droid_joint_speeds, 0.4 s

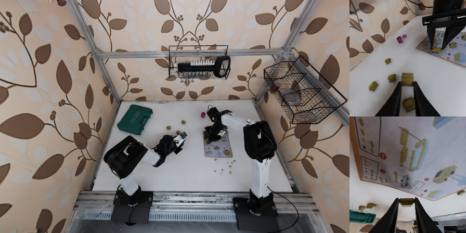R joints 23 122 89 -55 -16 87, 355 -99 38, -8 28 -96, -89 -45 -5, 32. L joints -36 98 27 45 0 22, 332 64 80, 72 -54 -43, -68 -66 -32, 24. Camera -135 51 881, 63 7 -78, 7 -100 -4

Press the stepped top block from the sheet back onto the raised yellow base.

[0.33, -0.08, 0.22, 0.03, -0.14, -0.14, 1.00, 0.00, 0.00, 0.00, 0.00, 0.00, 0.00, 1.00]
